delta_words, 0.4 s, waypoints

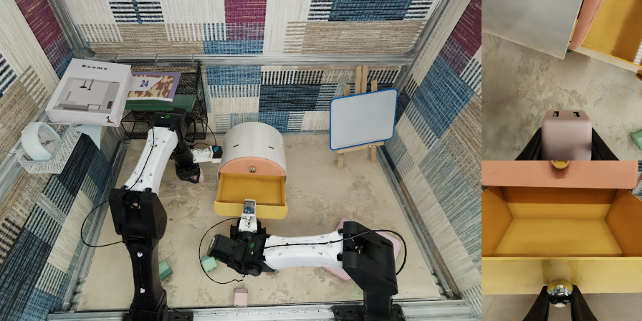R 30 756 389, 9 37 93, 100 -1 -10, 23. L -150 707 516, 21 98 5, 24 0 -97, 41. Camera 885, 0 77 63, 100 0 0

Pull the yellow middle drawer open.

R near 2 tipaway 0 close 7 L left 1 tipaway 0 close 11
